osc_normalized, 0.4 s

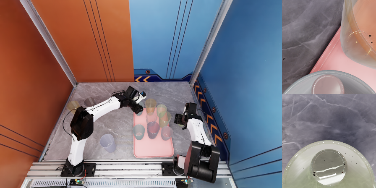R 286 -385 79, 43 -13 -89, -27 -96 1, 93. L 401 -65 102, 32 -46 -83, -82 -57 0, 79. Camera -127 -87 880, 64 1 -77, -1 -100 -1

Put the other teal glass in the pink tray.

[0.046, -0.011, -0.043, 0.011, 0.030, 0.014, -1.00, 0.000, 0.001, 0.000, 0.001, 0.001, 0.000, -0.34]
